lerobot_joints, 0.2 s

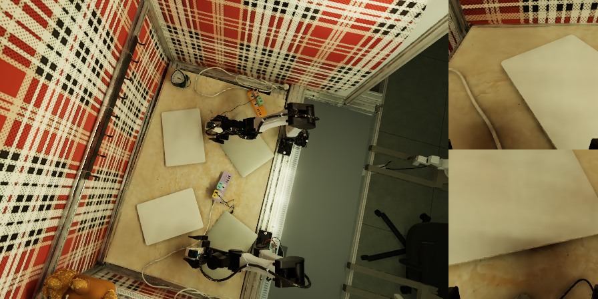R joints 16 88 40 10 8 -1, 401 -219 89, 78 7 -62, 16 -98 9, 93. L joints 13 67 20 26 7 5, 350 363 134, 93 8 -37, 6 -100 -5, 93. Camera 253 89 1406, 5 -17 -98, -96 -26 0
{"right_j1.pos": 16.1, "right_j2.pos": 87.7, "right_j3.pos": 40.0, "right_j4.pos": 9.6, "right_j5.pos": 7.8, "right_j6.pos": -0.6, "right_grip.pos": 100, "left_j1.pos": 13.2, "left_j2.pos": 66.7, "left_j3.pos": 20.1, "left_j4.pos": 25.8, "left_j5.pos": 6.7, "left_j6.pos": 5.3, "left_grip.pos": 100}

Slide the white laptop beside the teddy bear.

{"right_j1.pos": 19.2, "right_j2.pos": 95.2, "right_j3.pos": 51.0, "right_j4.pos": -7.5, "right_j5.pos": 4.3, "right_j6.pos": -0.3, "right_grip.pos": 100, "left_j1.pos": 19.5, "left_j2.pos": 69.1, "left_j3.pos": 26.1, "left_j4.pos": 11.7, "left_j5.pos": 22.6, "left_j6.pos": 17.5, "left_grip.pos": 100}
